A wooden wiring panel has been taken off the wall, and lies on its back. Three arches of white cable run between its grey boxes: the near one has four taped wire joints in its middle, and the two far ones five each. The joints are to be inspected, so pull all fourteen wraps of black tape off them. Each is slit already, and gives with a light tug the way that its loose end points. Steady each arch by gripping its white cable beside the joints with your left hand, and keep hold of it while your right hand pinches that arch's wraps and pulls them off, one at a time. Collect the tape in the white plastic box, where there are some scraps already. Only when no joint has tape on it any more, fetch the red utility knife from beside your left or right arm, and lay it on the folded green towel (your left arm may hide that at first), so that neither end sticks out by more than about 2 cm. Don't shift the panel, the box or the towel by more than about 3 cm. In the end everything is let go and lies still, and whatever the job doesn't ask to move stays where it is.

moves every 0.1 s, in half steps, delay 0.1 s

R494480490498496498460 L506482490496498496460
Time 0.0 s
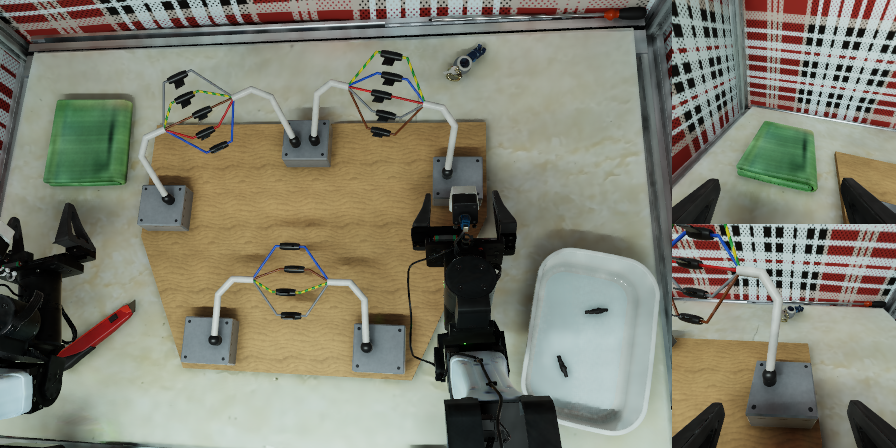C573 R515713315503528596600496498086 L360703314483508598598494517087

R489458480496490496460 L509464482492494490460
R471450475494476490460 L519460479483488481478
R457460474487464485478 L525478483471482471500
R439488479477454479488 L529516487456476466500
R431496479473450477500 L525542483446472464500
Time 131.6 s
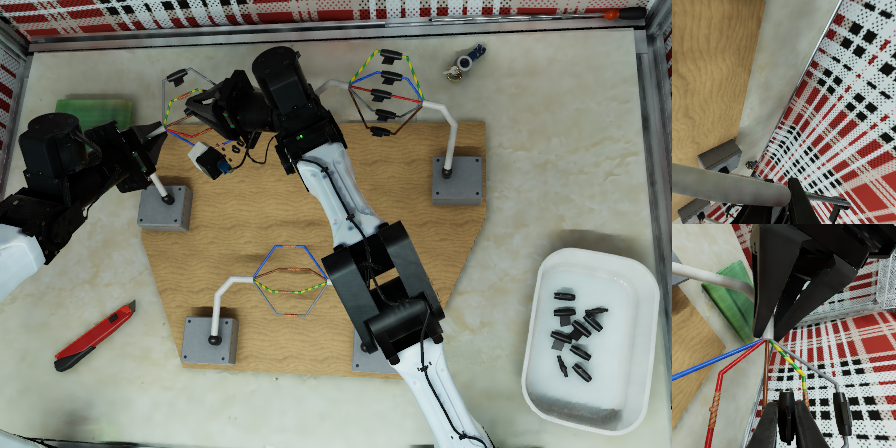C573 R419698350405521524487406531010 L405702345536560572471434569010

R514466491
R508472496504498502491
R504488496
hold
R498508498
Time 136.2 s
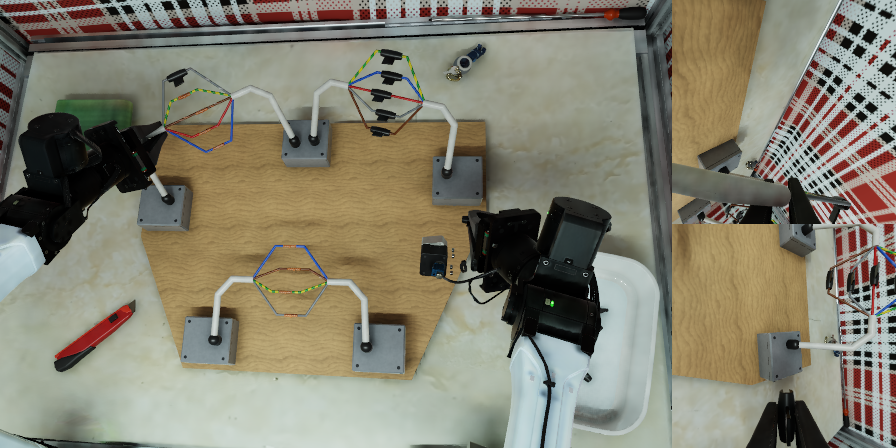C573 R521703302464568564510435575010 L405702345536560572471434569010

R576530448480518491491
R574530448480518491491
R574534448478520491491
R572534451478520491491
R574536450478520491491
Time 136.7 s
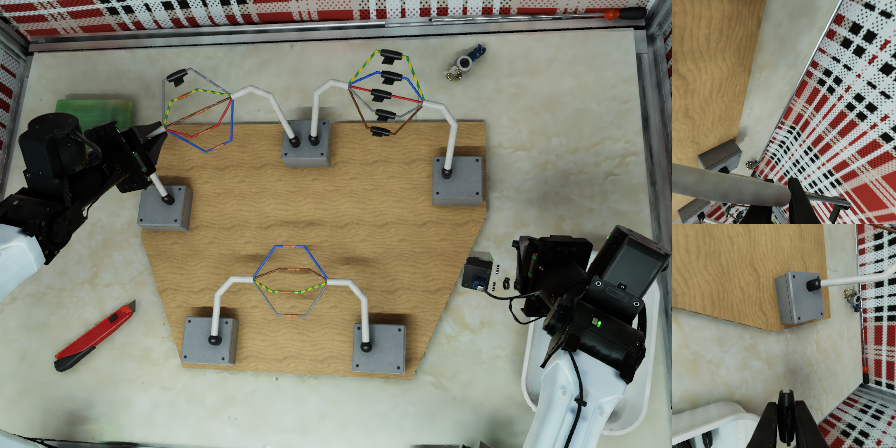C573 R537707293477575562519441579010 L405702345536560572471434569010

R570546453478520493491
R568556453476520493491
R562564455476518495491
R554576455476518495491
R548584460478518495491
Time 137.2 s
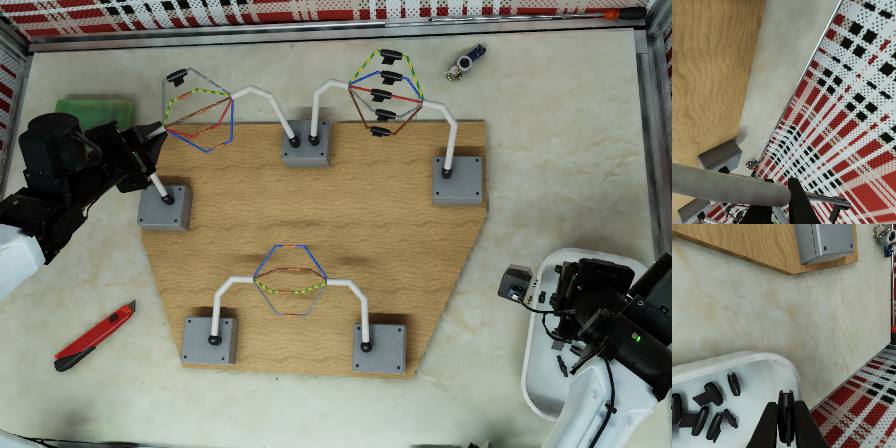C573 R550714285490582556528449581010 L405702345536560572471434569010

R538578466480516495491
R533566474484512497491
R531556483488510497491
R525548485490508496491
R519546485490508498491
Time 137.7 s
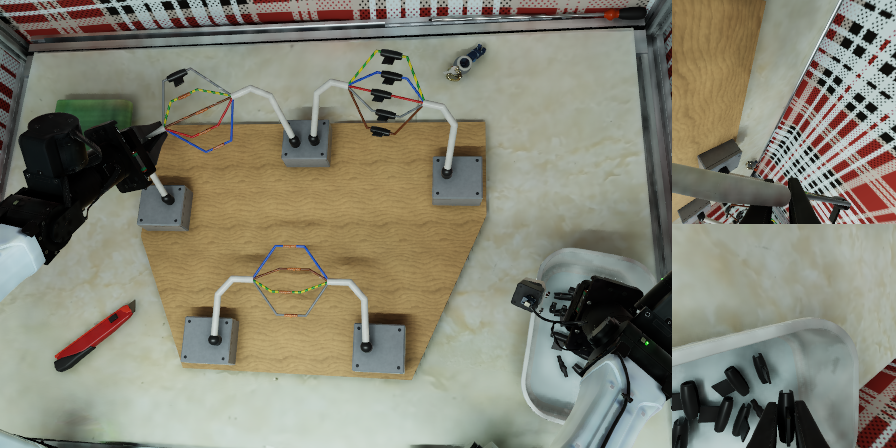C573 R556726279496587548534456583010 L405702345536560572471434569010

R513534487492506498516
R510526492494504500516
R506520492494502500513
R504518492494502502500
R494494490494500504500
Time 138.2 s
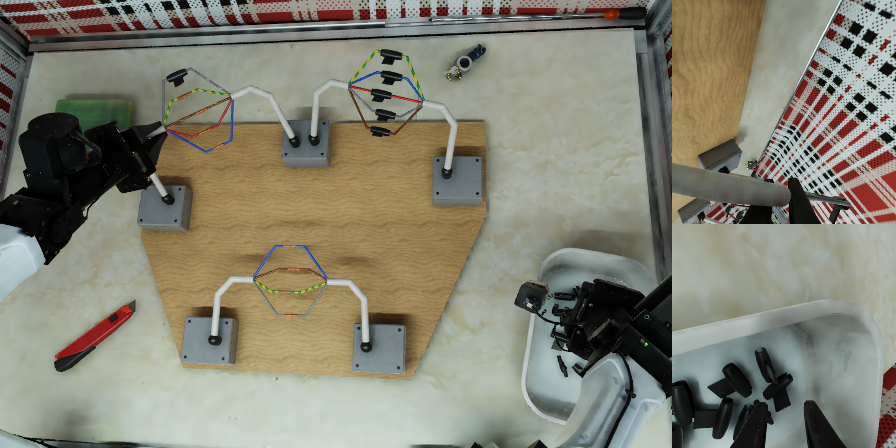C573 R559729279499588548535456583024 L405702345536560572471434569010

R486470491496498504500
R462434504502490504500
R445400521512480503500
R420394538518474505500
R400408543519470511500
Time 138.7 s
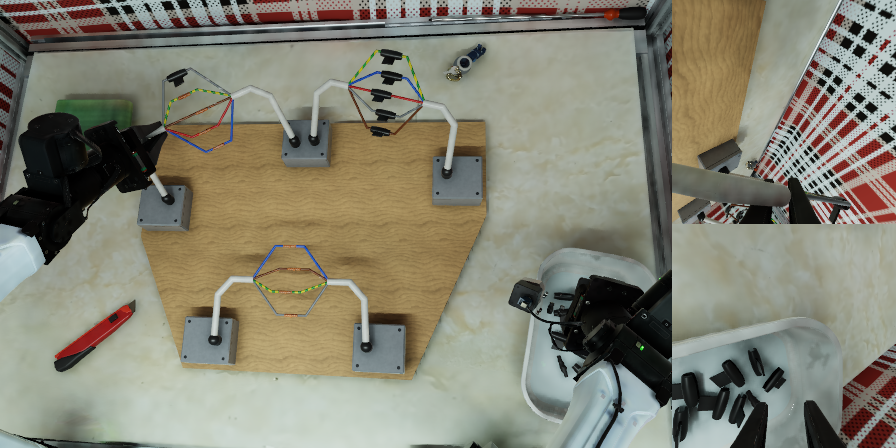C573 R555719281498586551529451582024 L405702345536560572471434569010

R396438537515474515500
R404454535513480515500
R414462536513486515500
R418466538513488513500
R420470542515488513500
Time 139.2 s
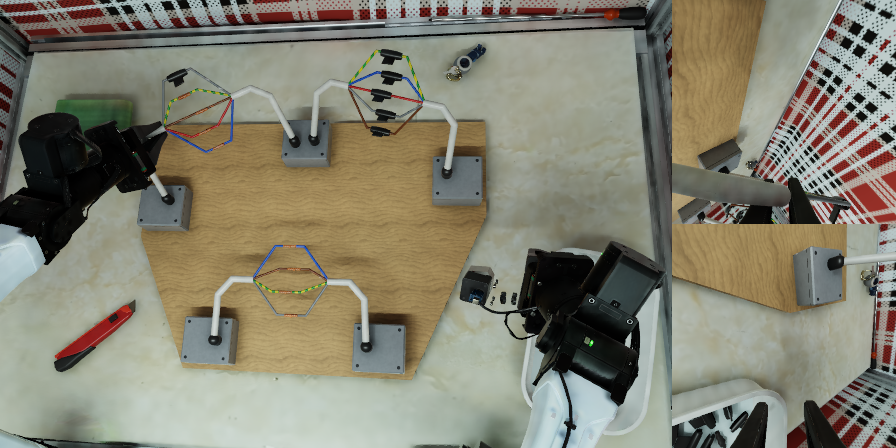C573 R536707289485579559515443580024 L405702345536560572471434569010

R422472542515490511500
R422476544517490511500
R422478544517490511500
R424480544516492509500
R426478546516492509500
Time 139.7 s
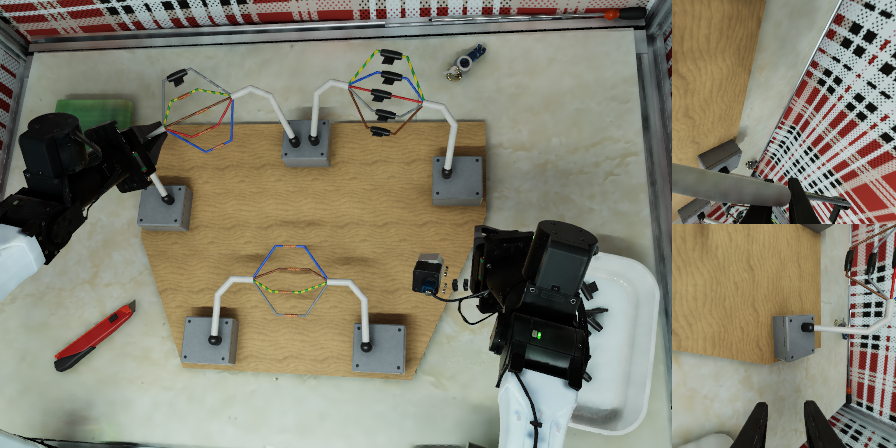C573 R519703297473572564507435576024 L405702345536560572471434569010

R428478547516494507500
R432478551516494507500
R430484551516494507500
R430484553516494507500
R431480555518494507500
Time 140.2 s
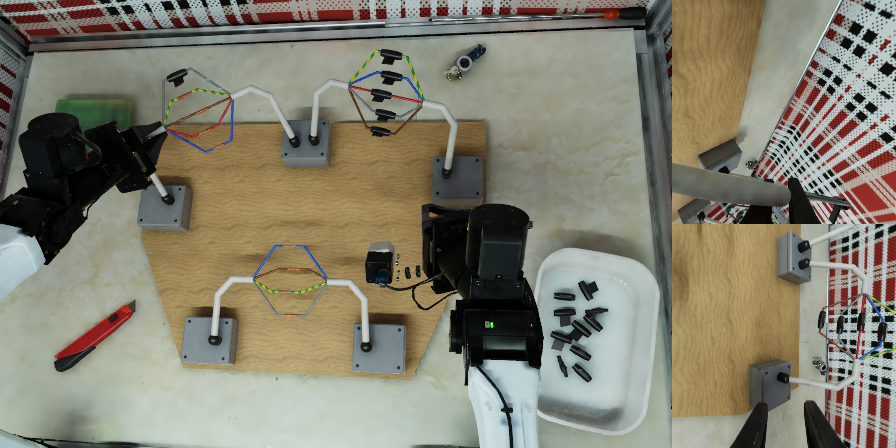C573 R502699304463564568502428569024 L405702345536560572471434569010

R429480555518492507500
R429474557520492507500
R427468560520492507500
R425458564524492507500
R423452568526492509500
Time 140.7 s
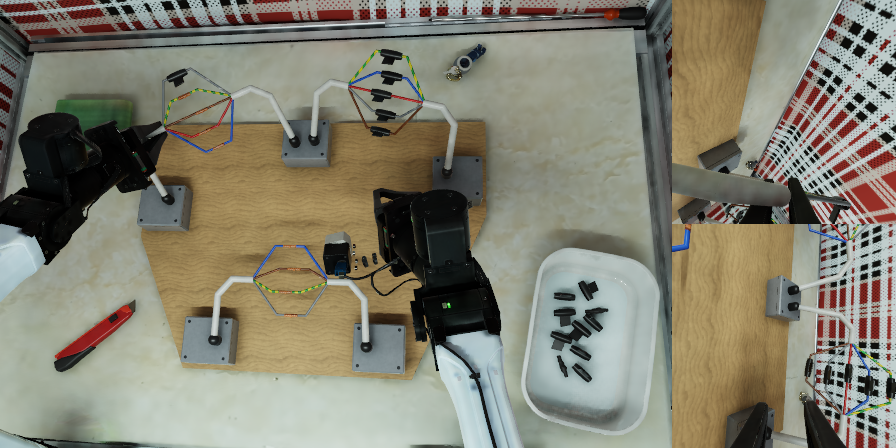C573 R486699310454558568496423563024 L405702345536560572471434569010

R423452568526492509500
R423454566524492509500
R421454566524492509500
R419454564526490509500
R419456562525490511500
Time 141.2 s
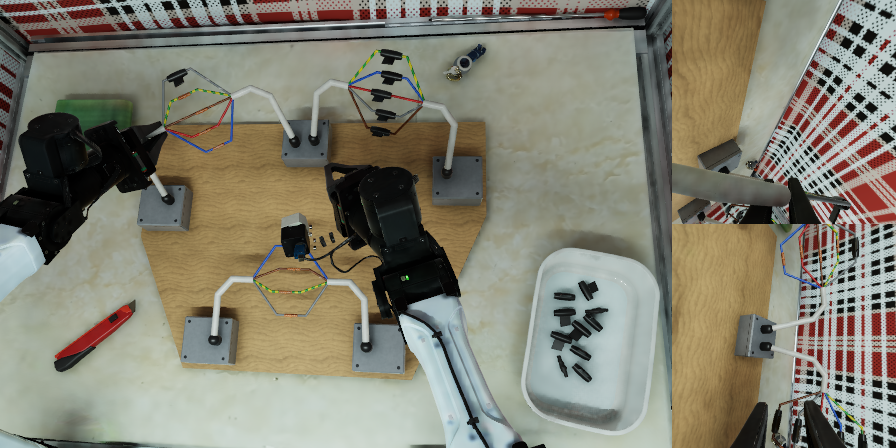C573 R470695319445548568492416553024 L405702345536560572471434569010

R419458562525490511500
R419458560525490511500
R417458560525488511500
R415458558524488509500
R415460558524486509500
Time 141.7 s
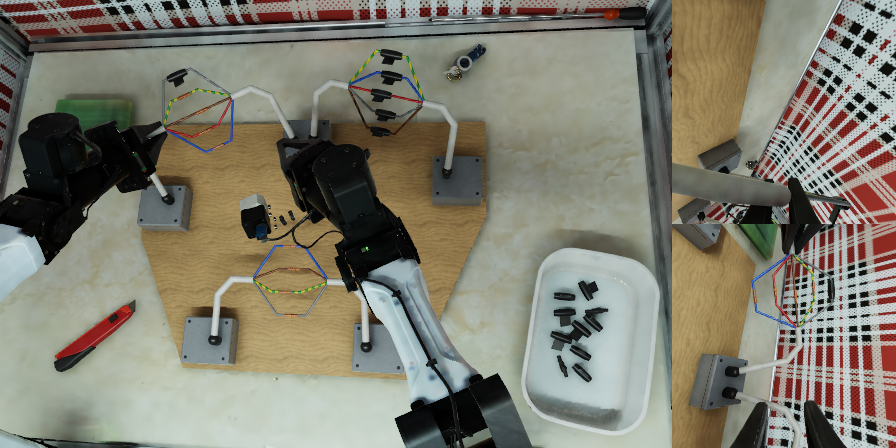C573 R454692329437539567491410543024 L405702345536560572471434569010

R413462556526484509500
R412466554526484509500
R412470552524482507500
R412472552524482507500
R418474550522484507500
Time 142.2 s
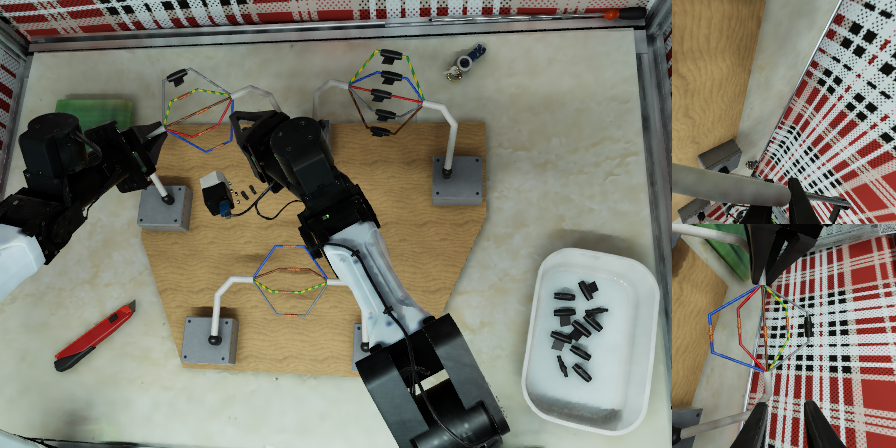C573 R438688339429529565491406532024 L405702345536560572471434569010

R430480545520486507500
R442486537518488505500
R459490526514490505500
R467492524510494504500
R469494523508496504500
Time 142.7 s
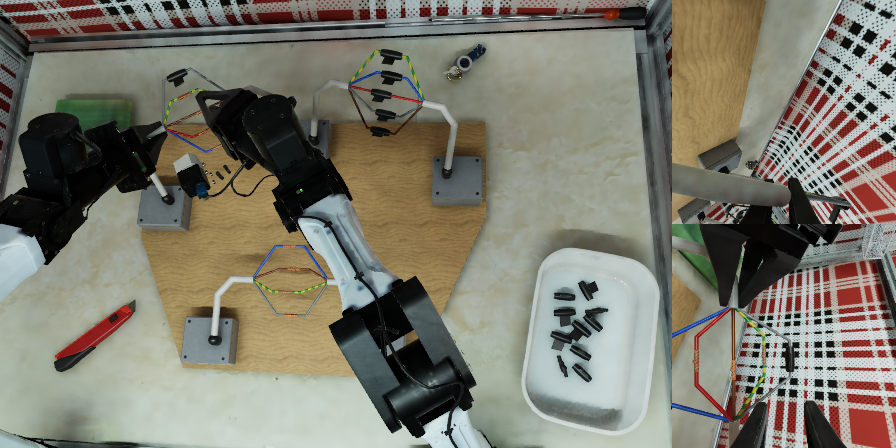C573 R428687345424521561491403523024 L405702345536560572471434569010

R469496527508496504500
R471504523506496502500
R477506517
R479508517
R479506517
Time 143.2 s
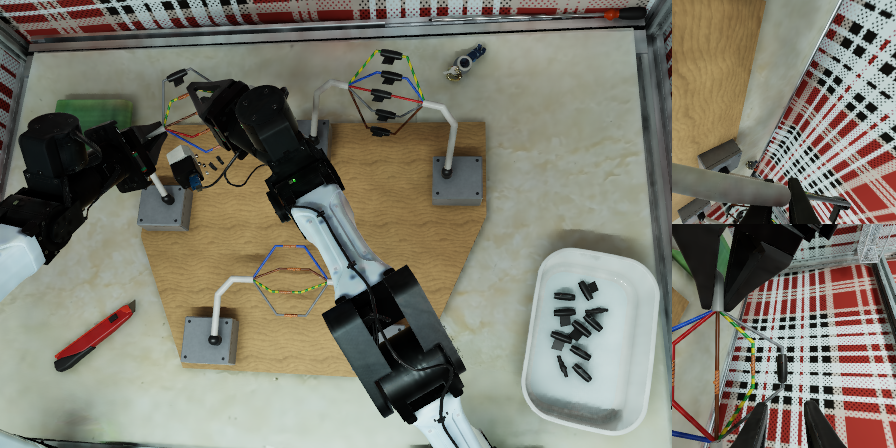C573 R425686349423519561492402520024 L405702345536560572471434569010

R477508519
R477514519
R481516515
R484516511
R488514509
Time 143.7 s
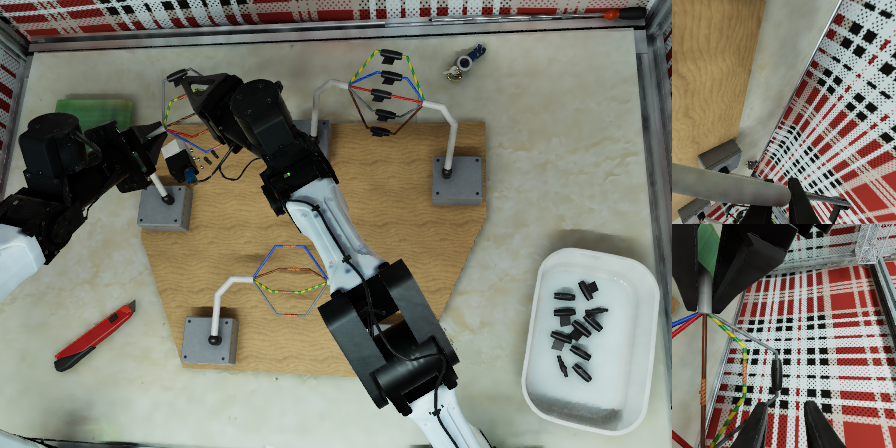C573 R423685351422518560492402519024 L405702345536560572471434569010

R488512507
R490510506
R494508502
hold
hold
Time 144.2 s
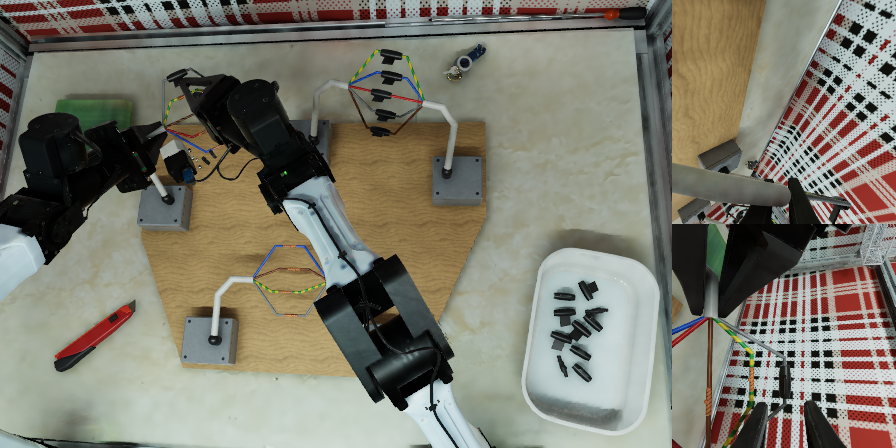C573 R422687352422519560491402519024 L405702345536560572471434569010

R500496502
R500496502
hold
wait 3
R492510508
R485520515
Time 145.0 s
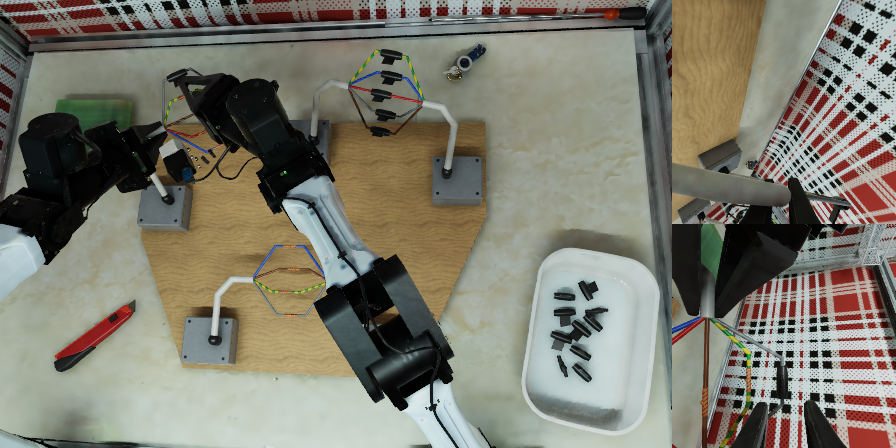C573 R421687352422518560492402519024 L405702345536560572471434569010

R479522521
R477522523
R479510525
R483502525
R485498523
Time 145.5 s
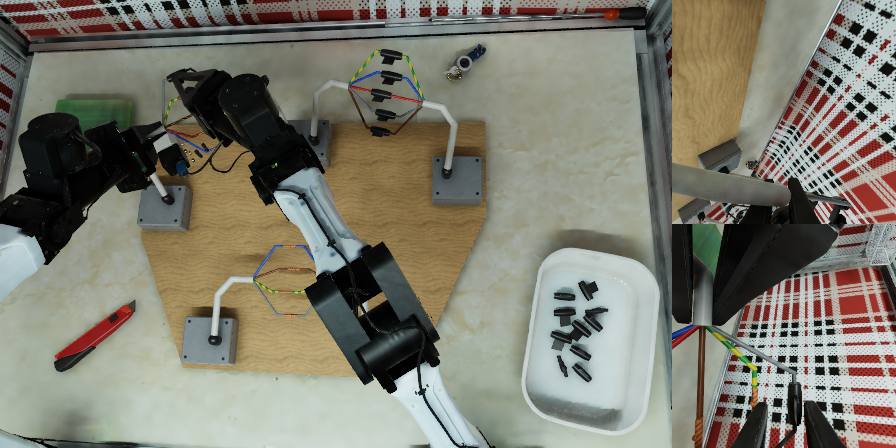C573 R417690356421517559492402518024 L405702345536560572471434569010

R485496523
R491502514
R496508506
R500514500494502498475
R500510500496502498475
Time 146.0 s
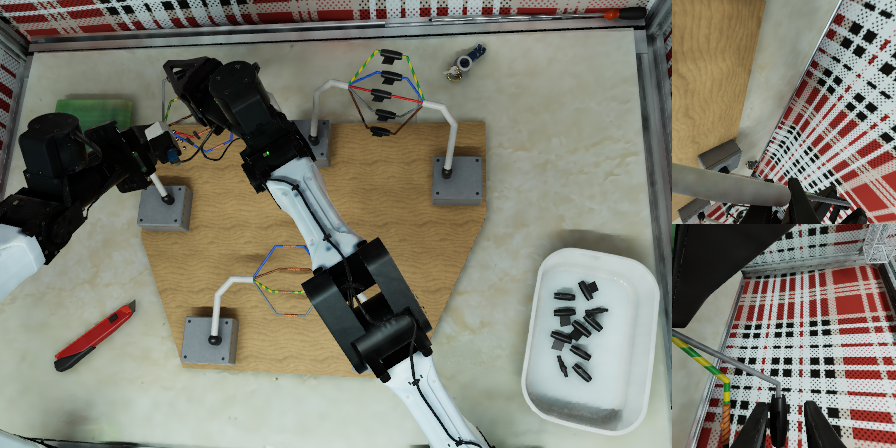C573 R415689360422517559492402518017 L405702345536560572471434569010

R500500500500502500491
R500500500500502500491
R500500500500502500491
R502500496498484504491
R504498494498468506491
R506496490496454508491
R503496484496444510491
R507496478496442510491
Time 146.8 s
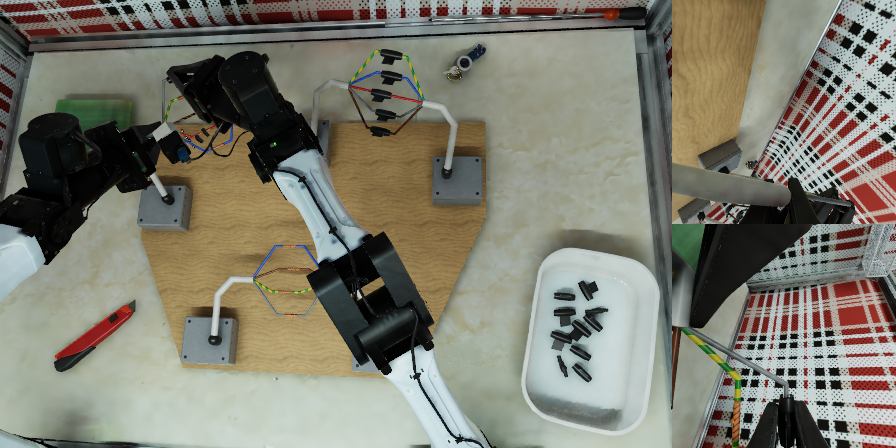C573 R414690359414517548492402519010 L405702345536560572471434569010

R511494473498444510491
R517494475500462506491
R521492479500480502491
R525492483500492500491
R529492481500496500491
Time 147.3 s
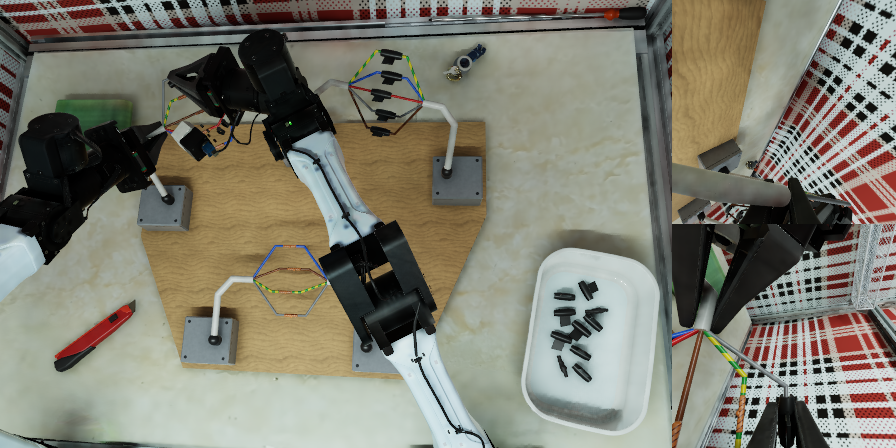C573 R415689357405513529492402518010 L405702345536560572471434569010

R533490478
R531492483496498498491
R523478487
R518466489
R516464489
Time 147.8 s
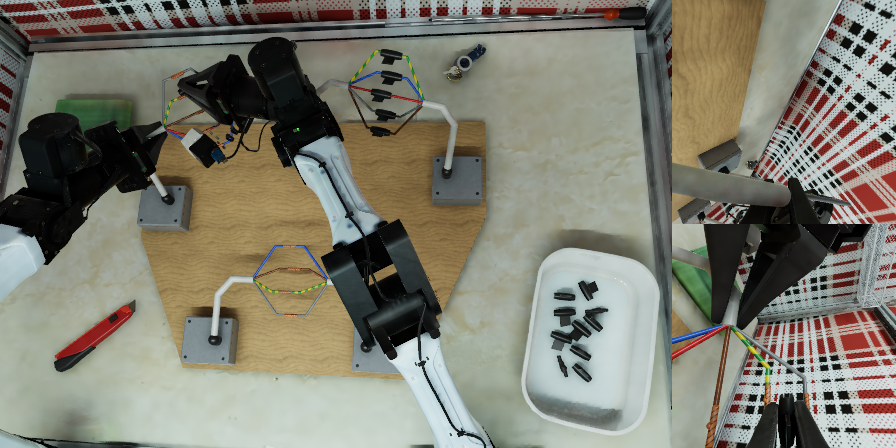C573 R417693355405515529491403521010 L405702345536560572471434569010

R516464489
R516464489
R514466491
R510476494
R504492496
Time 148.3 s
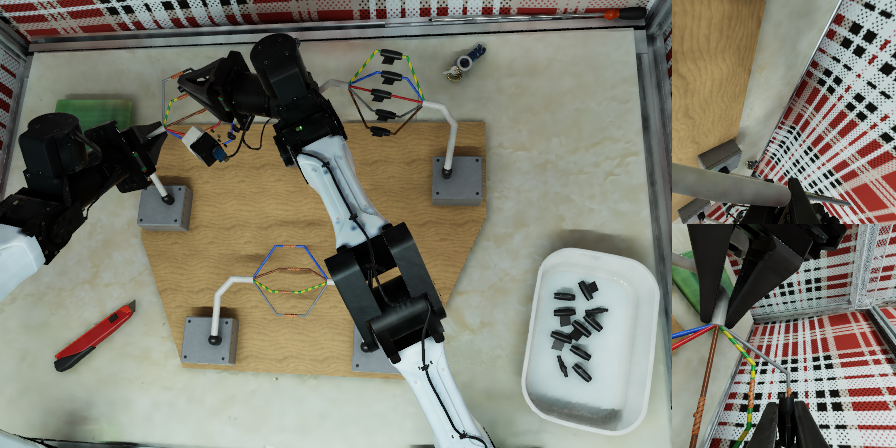C573 R419688355405513529492402519010 L405702345536560572471434569010

R500508496
R498514498
R498512500
R498506500
R498506500
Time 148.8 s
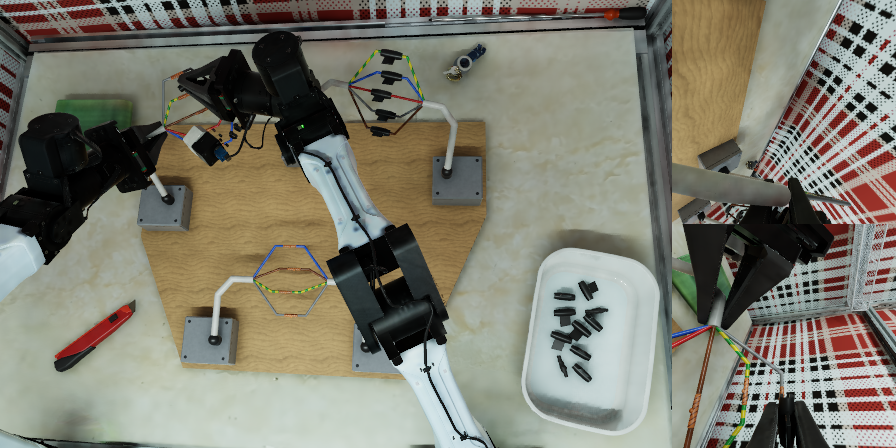C573 R420687354405513528492402519010 L405702345536560572471434569010

R498506502
R498504502
R498504502
R498504502
R498504502
R498504502
R500504502
R500504502
R500504502
hold
R525502487498506498491
R551500472494510496491
R562494465494512496491
R575464468500516498491
R581446472504520500491
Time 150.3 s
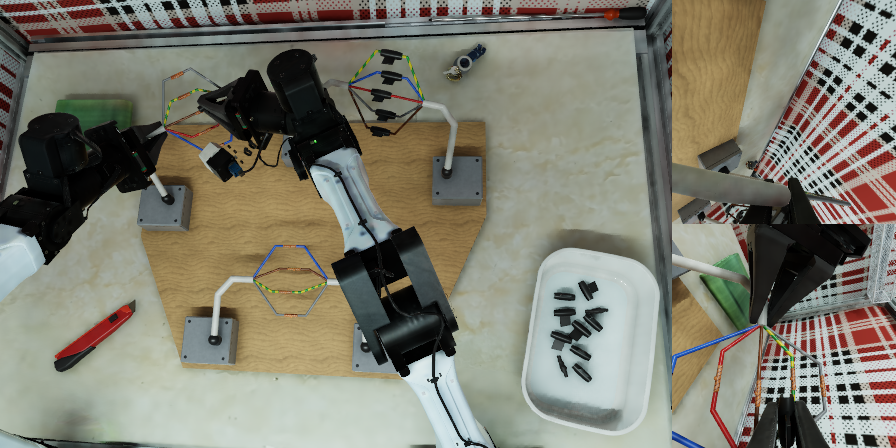C573 R426695349406520529488405529010 L405702345536560572471434569010

R582456466500522498491
R582470464498524496491 L500494500500500500540
R582482464494526496491 L500490500500500500540
R582488466492526496491 L500492496496502502537
R585488468492526496491 L495526484486502507510
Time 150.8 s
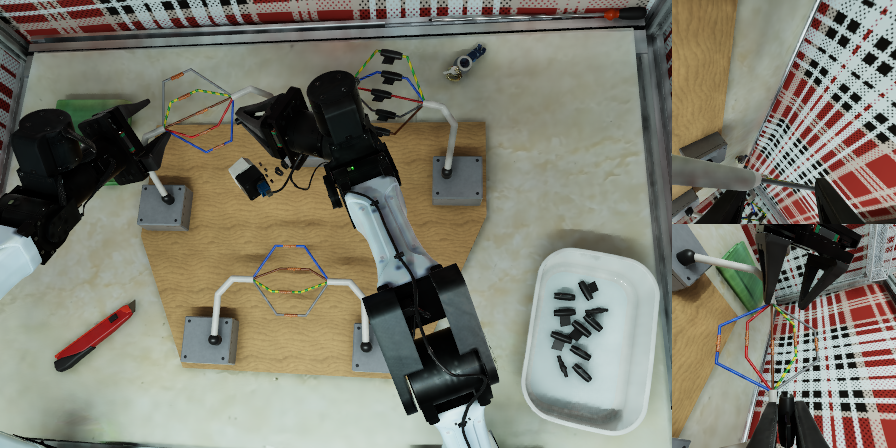C573 R442692341412526540489407535010 L405696347537554575469431565051

R587488468490526496491 L495532482484504509505
R584494464488526495491 L493548478480502511500
R584500462486526495491 L490580468471502513500
R584506458484524495491 L490604464465502516500
R584510458482524495491 L488608463463502516500
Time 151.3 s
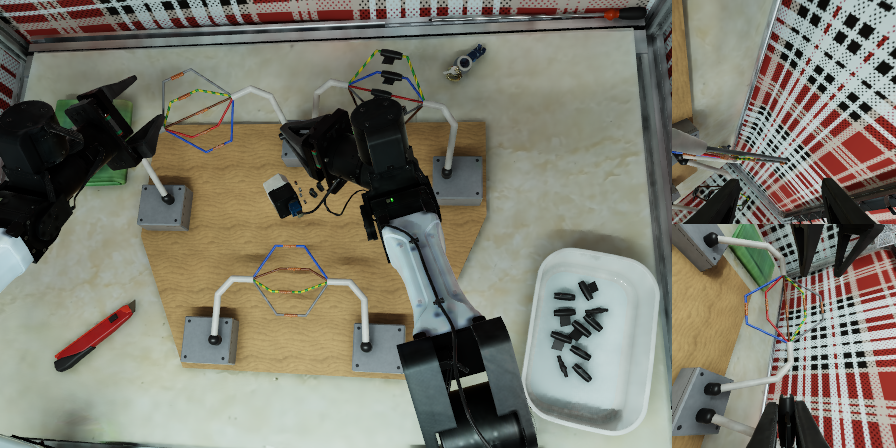C573 R458692334420532551490410542010 L406686350539545581466426558058

R584512458482524493491 L488608463463502516500
R584512456482524493491 L488606465465502514500
R582516454482524493491 L490596468467502514500
R582518454482524493491 L490570468472502509500
R582522452482524493491 L492540468480500507500
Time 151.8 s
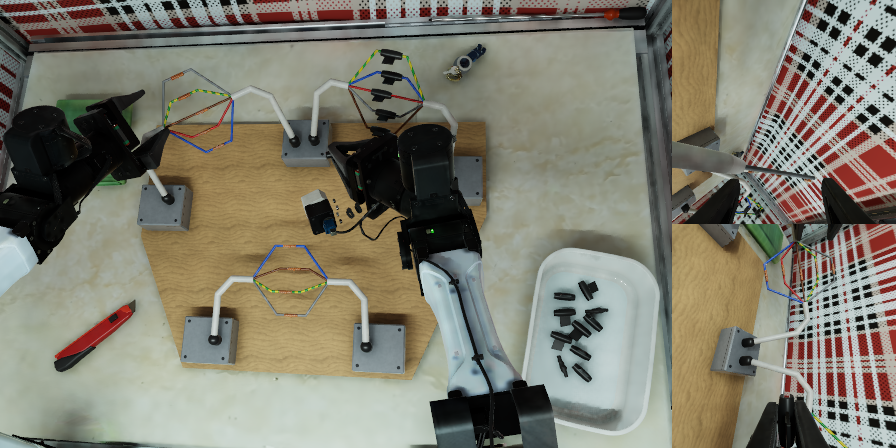C573 R474694326430540559494415552010 L405694348538553576470430564058

R582522452482524493491 L490500460486500505500
R584524450482522491491 L490472454492500502500
R582524450482522491491 L488448449
R580526448480520491491 L491426440
R578528446480520491491 L495420434502502502500
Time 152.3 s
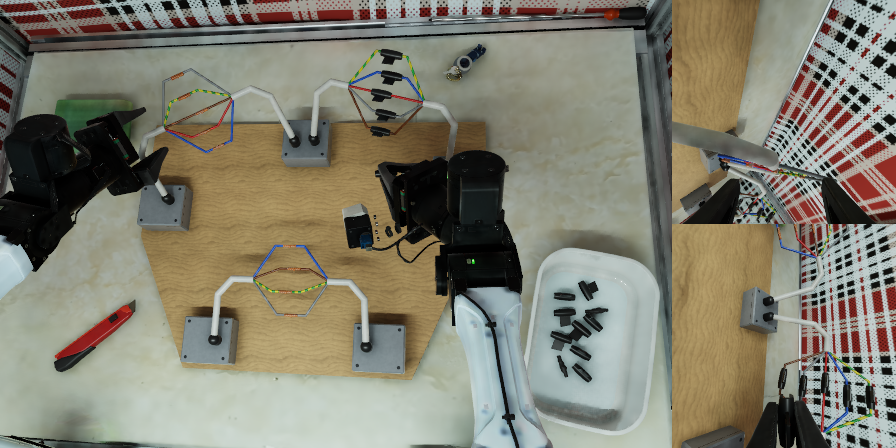C573 R491696318442549565499420560010 L404695342537559572472433569058

R577528444480520491491 L526444447506504508500
R579530442480520491491 L558472461509506514500
R577532442480520493491 L579494478511508518500
R575532442478520493491 L580502492515506517500
R573534440478518493491 L572506509519502517500
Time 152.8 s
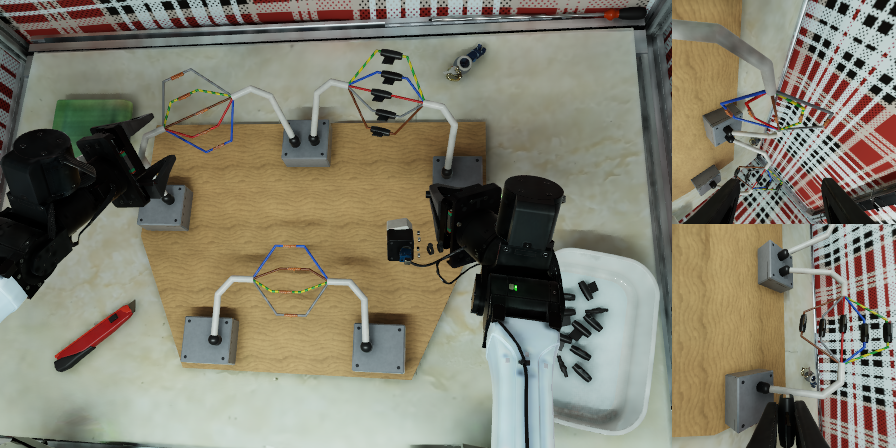C573 R508699310454558567506426567010 L415685334539555574479427565058

R571532441478518493491 L571510517519500517500
R571532439478518493491 L575506520519500515500
R571534439478518493491 L575494524523500513500
R569532439478518493491 L577482528525500511500
R569532439480518493491 L579478528527500511486
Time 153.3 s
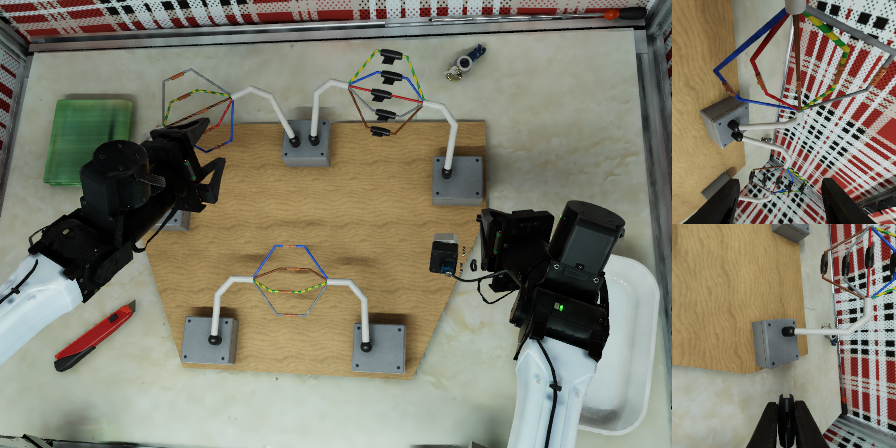C573 R525703302467567566514434574010 L432692335537553576491420559058

R567530441480516493491 L579480528525500511486
R565530443480516493491 L579484528525500511492
R563532443480516493491 L579486528525500511500
R563536445480516493491 L579488528525500513500
R566540447480518493491 L579488528523502513500
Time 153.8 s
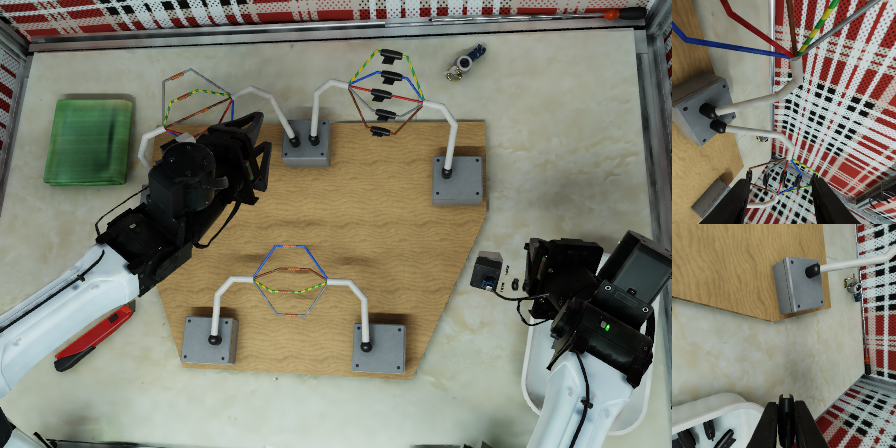C573 R540707292480575563522441578010 L449693338537545581500413549045

R560552449478518495491 L578490530523502513500
R554562451476518495491 L576492532523502513500
R546568452476516497491 L572494533523502513500
R528556463482510497491 L547492524516500509500
R521552469486510497491 L531492523512500505500
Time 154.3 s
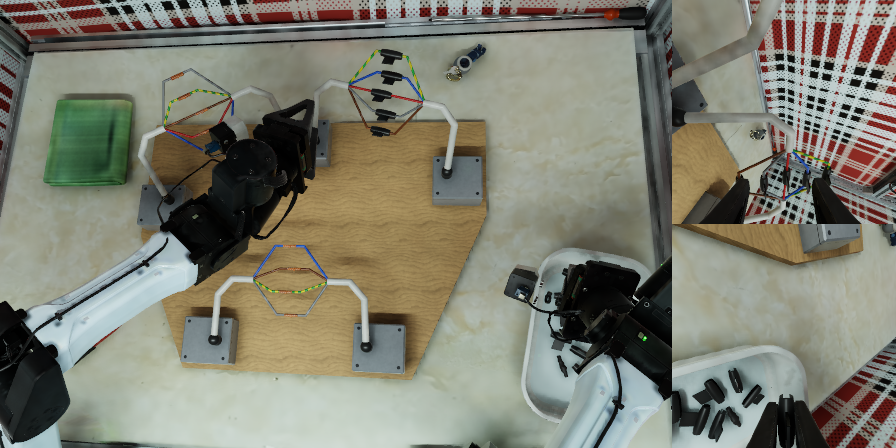C573 R552716284491583555530450581010 L466696343537538585509408538044

R515550473488508499491 L517488525510498504500
R517552473488508499491 L517488529508498502500
R515550475488508501491 L515492525506498502500
R511538479490506500491 L511496520
R507532484492506500491 L507496516
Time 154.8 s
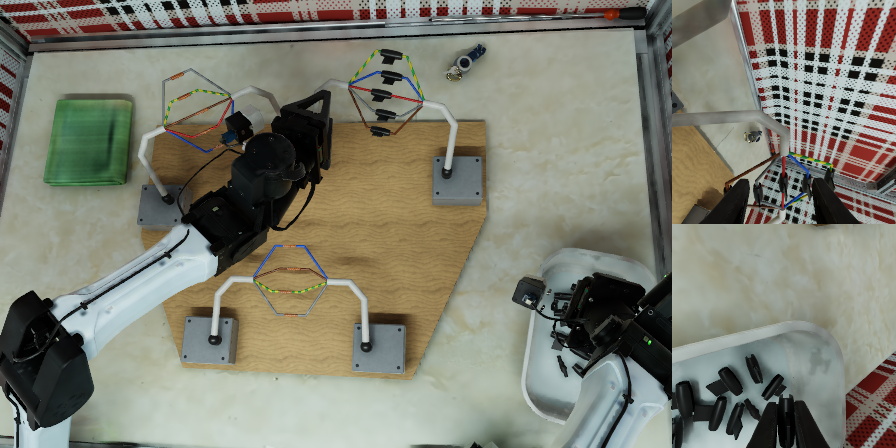C573 R556723281495586550534454582010 L470696347537535586511406533044

R503530484494504500491 L503496514
R501532482492504500491 L503496512
R499530482492504502491 L501498512
R501528482492504502491 L502500510
R501528482492504502491 L500500510
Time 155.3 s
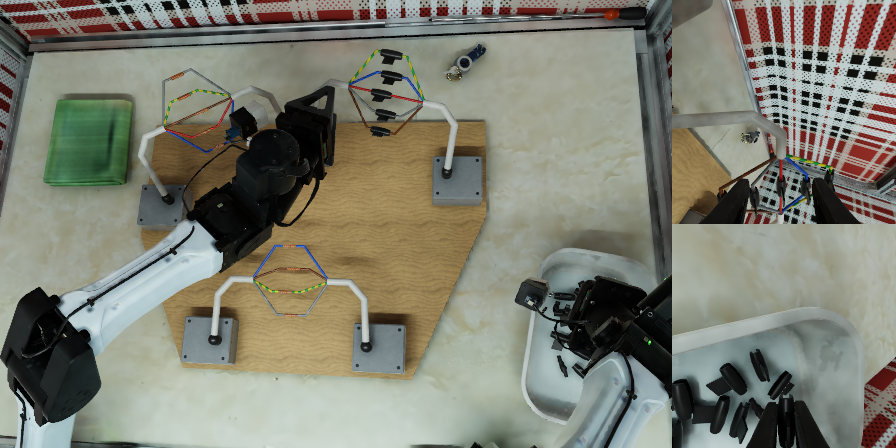C573 R558727280497587548535456582010 L472696348538534586511406532044

R497526482494504504491 L500500508
R495520484494502504491 L500498506
R493516486496502504491 L500498504
R491514488 L500500504
R491514488 L498502504
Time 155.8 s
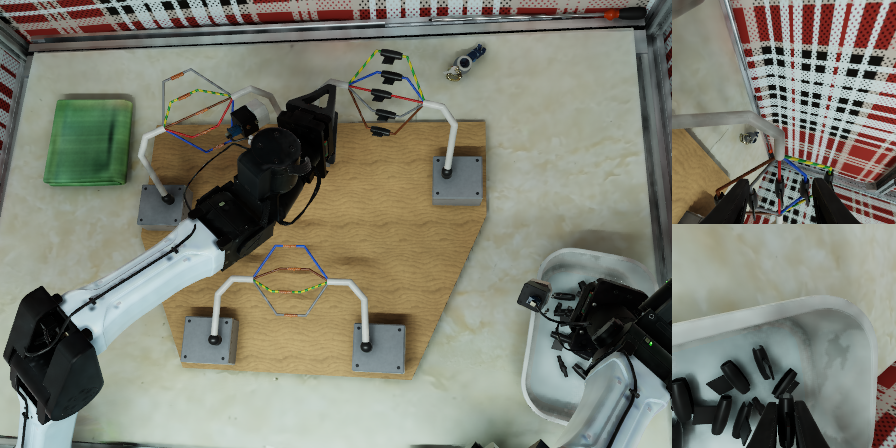C573 R559728279498588548536456582010 L472696349538533586511406532044

R491514486494500504491 L498504502
R491512488496500504491 L498504500
R494508492
R494506494
R496502496
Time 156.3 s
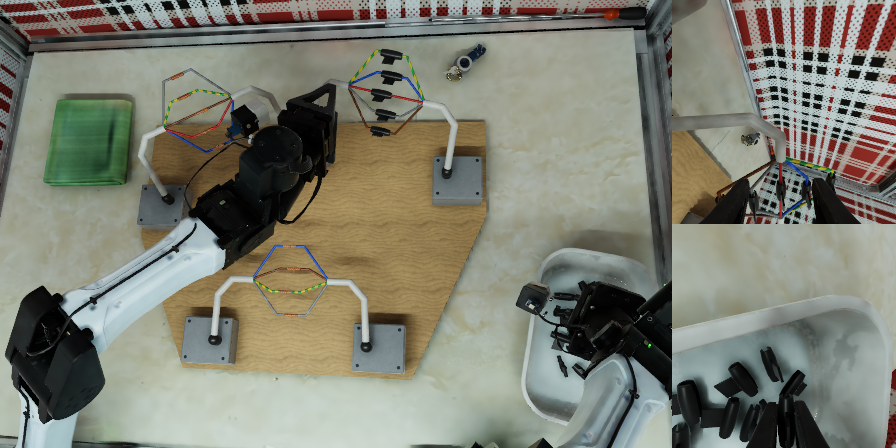C573 R558730278497588547537458583010 L472696349537535586512406533044

hold
hold
hold
hold
hold
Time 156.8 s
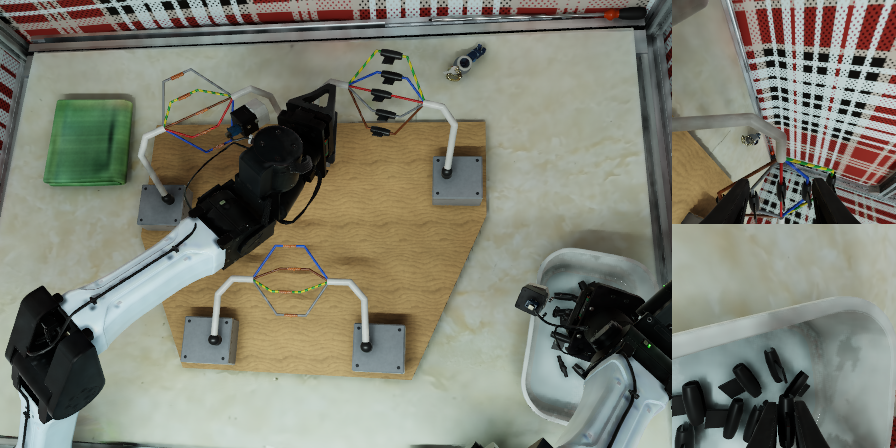C573 R558730277497589546537458583010 L472696349536535586512406533044

R500500502500500500516 L507506520
R500500502500500500516 L514512539
R500500502500500500513 L516520547
L508530546
R494476500 L500530536494500504500
R488452499 L499522530
